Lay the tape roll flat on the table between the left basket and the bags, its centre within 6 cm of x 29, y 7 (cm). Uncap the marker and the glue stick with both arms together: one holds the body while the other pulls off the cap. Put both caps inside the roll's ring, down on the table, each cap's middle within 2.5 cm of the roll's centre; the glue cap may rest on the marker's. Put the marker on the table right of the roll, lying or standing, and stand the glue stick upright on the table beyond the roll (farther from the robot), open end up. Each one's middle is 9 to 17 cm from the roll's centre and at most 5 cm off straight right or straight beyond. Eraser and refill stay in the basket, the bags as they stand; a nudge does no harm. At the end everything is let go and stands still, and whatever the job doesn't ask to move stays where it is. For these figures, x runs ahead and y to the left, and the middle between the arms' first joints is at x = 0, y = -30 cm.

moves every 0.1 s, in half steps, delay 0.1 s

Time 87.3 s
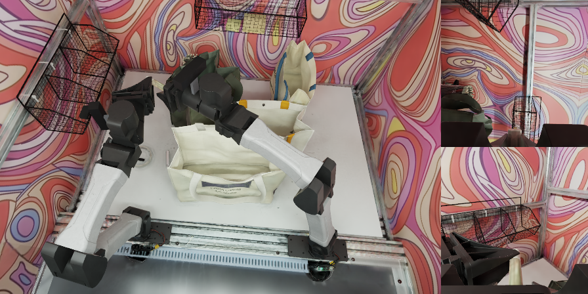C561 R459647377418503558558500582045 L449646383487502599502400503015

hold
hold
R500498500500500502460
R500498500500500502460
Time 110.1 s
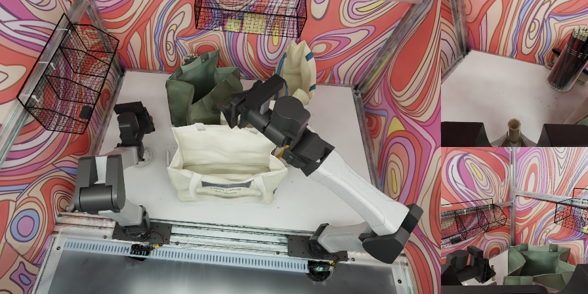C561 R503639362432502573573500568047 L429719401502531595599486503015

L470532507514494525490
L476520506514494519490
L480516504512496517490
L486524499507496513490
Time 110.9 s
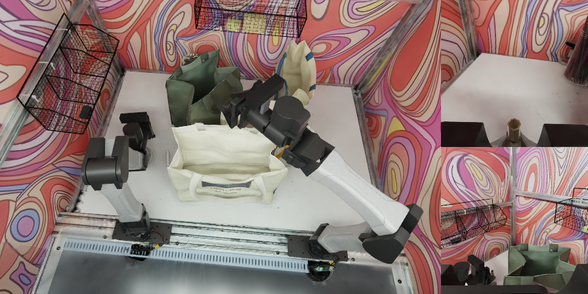C561 R503639362432502573573500568047 L425729403495524597600497506015

L497528490497500508490
L497530490497500506490
L497530488497500506490
L497528486495500507490
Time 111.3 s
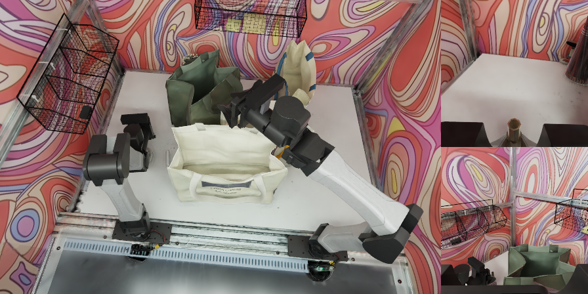C561 R503639362432502573573500568047 L424730403494523597600498507015

L497522486495500507490
L497518488497500506490
L497518488495500507490
L497520488495500507490
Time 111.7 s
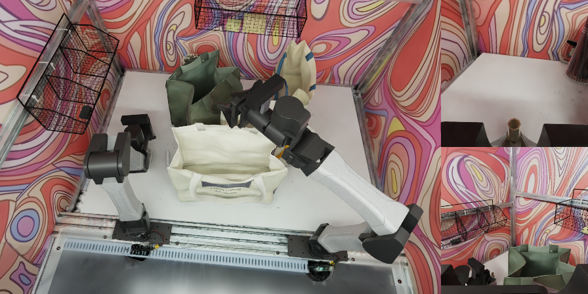C561 R503639362432502573573500568047 L424731403494522597600498507015

L499520490494500505490
L499516492
L500508496
L500508496
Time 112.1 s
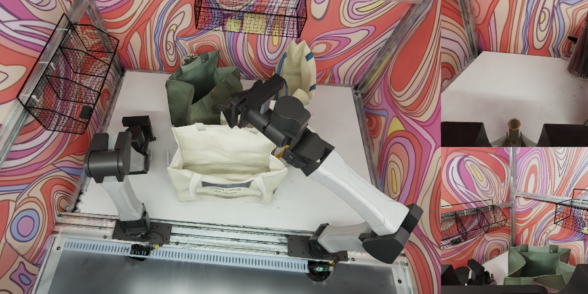C561 R503639362432502573573500568047 L424732402493523597600500507015

L500508498
L500508496
L500506498
L500506498
L500506498
L500506498
L500506498
L500506498
L500506498
L500506498
L500506498
L500506498
L500506498
L500506498
L500506498
L500506498
L500506498498500500531
L500506498498500500531
L500506498498500500529
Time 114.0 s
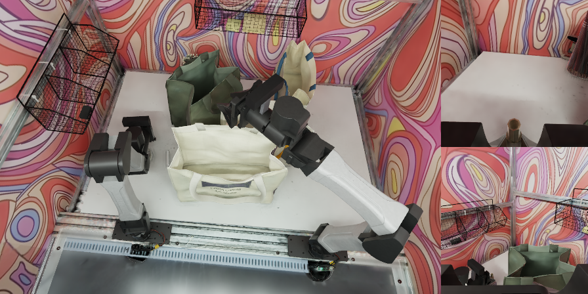C561 R503639362432502573573500568047 L424733401493524597600501507027

L500492502502500500507
L501480506508500501500
L501478506508500501500
L501478508508500501500
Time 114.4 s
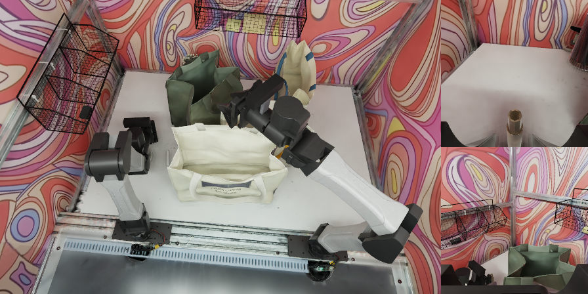C561 R503639362432502573573500568047 L424736400493528596600501507046

L501478508508502499500
L502474498506502499500
L503470488
L505460463498502500500
L505458443490502499500
L506462429474502498500
L507476421460502498500
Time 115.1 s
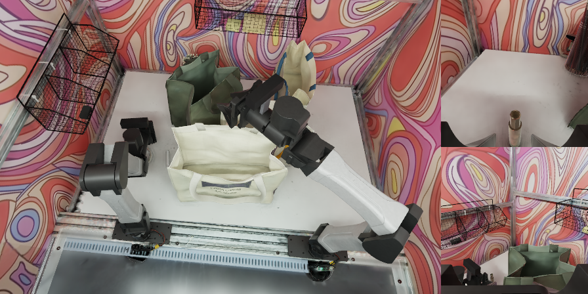C561 R503639362432502573573500568047 L424727396493526596600501507046

L508500413443502495500
L510516409431502496500
L510518407425502495500
L511514401425502495500
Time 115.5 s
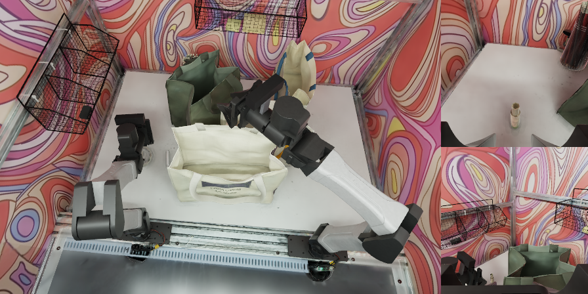C561 R503639362432502573573500568047 L425719386493540591600501507046

L510512393425504495500
L512506386425504495500
L512500388429504494500
L513494394435504496500
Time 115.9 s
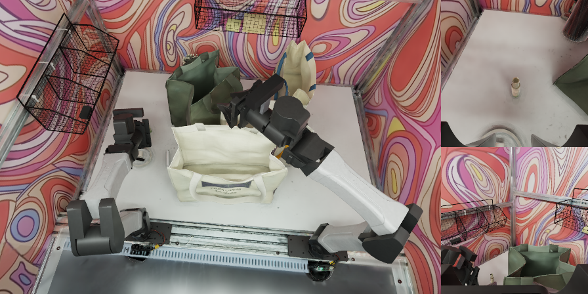C561 R503639362432502573573500568047 L426717375495566575600501507046

L512496411447504497500
L511496421455504496500
L508494433462502497500
L507490445468502497500
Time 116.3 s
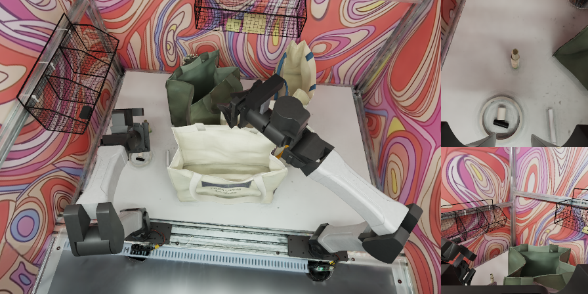C561 R503639362432502573573500568047 L427715364496581559600501506046

L506488457474502496500
L505492465476502498500
L505494471480502498500
L504492476482502498500
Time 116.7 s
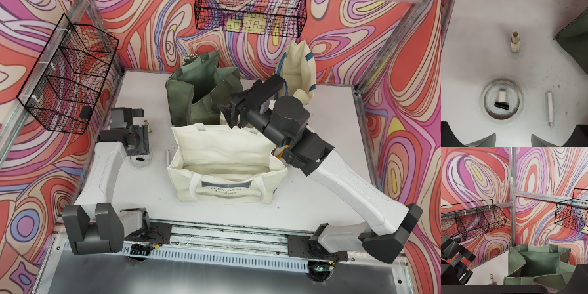C561 R503639362432502573573500568047 L427714359497587549600501506046

L504488478484502497500
L504486480484502497500
L505488486488502499500
L503492490492502499500
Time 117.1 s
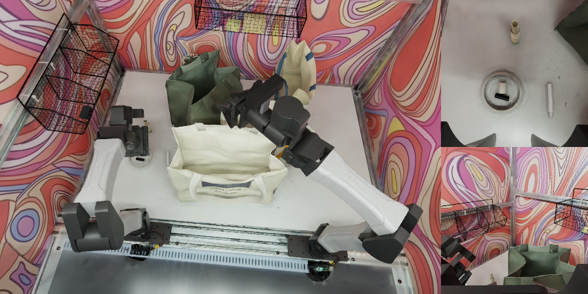C561 R503639362432502573573500568047 L428713356497590543600500505046

L503494494494502499500
L502492496
L502492498
L502492500
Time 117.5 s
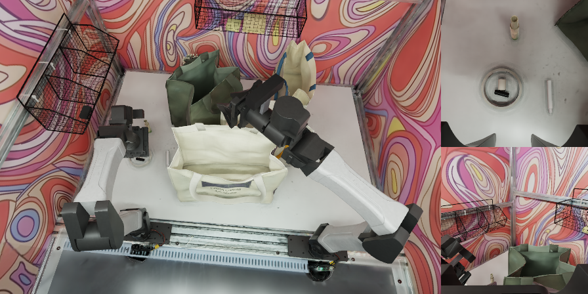C561 R503639362432502573573500568047 L428713355497591541600500505046

L502492502
L502496502
hold
hold
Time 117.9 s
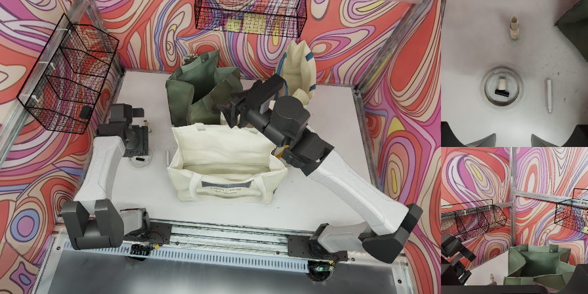C561 R503639362432502573573500568047 L428712355498591541600501505046

hold
hold
hold
hold
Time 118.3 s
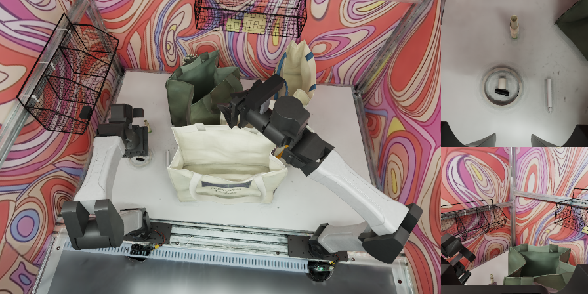C561 R503639362432502573573500568047 L428712355498592540600501505046

hold
hold
hold
hold
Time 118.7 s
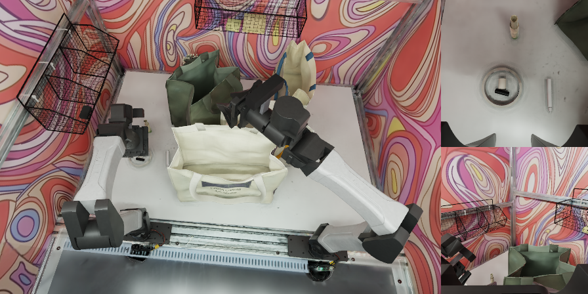C561 R503639362432502573573500568047 L428712355498592540600501505046

hold
hold
hold
hold
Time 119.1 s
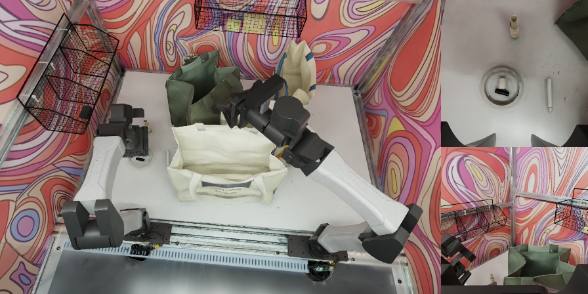C561 R503639362432502573573500568047 L428712355498592540600501505046

hold
hold
hold
hold
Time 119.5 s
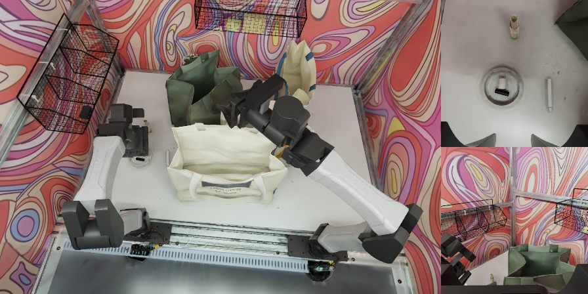C561 R503639362432502573573500568047 L428712355498592540600501505046

done
